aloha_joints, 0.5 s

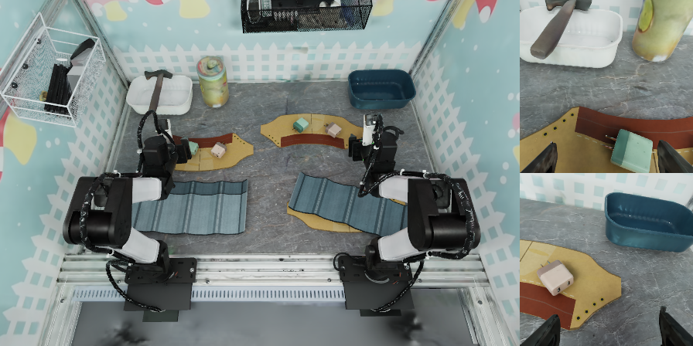R joints 0 83 25 35 3 -8, 392 -319 113, 92 -7 -40, -1 -99 16, 74. L joints -4 87 25 37 -5 -3, 395 297 98, 91 4 -42, 5 -100 2, 74. Camera -169 4 902, 48 1 -88, -1 -100 -2
[-0.073, 1.513, 0.443, 0.643, -0.090, -0.047, 0.77, 0.000, 1.452, 0.434, 0.616, 0.054, -0.143, 0.77]

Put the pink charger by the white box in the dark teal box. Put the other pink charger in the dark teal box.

[-0.197, 1.553, 0.843, -0.088, 0.059, 0.148, 0.77, -0.039, 1.735, 1.059, -0.191, -0.293, -0.497, 0.77]
